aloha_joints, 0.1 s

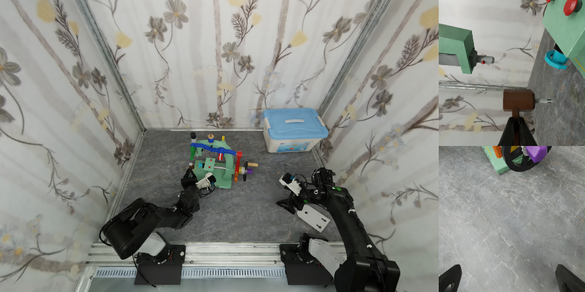R joints -9 57 40 -56 -40 -56, 205 -228 137, 34 60 -72, 81 -57 -10, 94. L joints -41 83 15 60 -51 77, 320 200 155, 98 17 -8, -6 -12 -99, 6. Camera -126 60 897, 63 0 -78, 0 -100 0
[-0.712, 1.443, 0.258, 1.051, -0.886, 1.346, 0.07, -0.156, 0.998, 0.702, -0.969, -0.703, -0.972, 0.99]

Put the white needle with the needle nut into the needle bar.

[-0.715, 1.532, 0.326, 1.112, -0.951, 1.381, 0.00, -0.256, 1.013, 0.751, -1.157, -0.579, -1.108, 0.99]
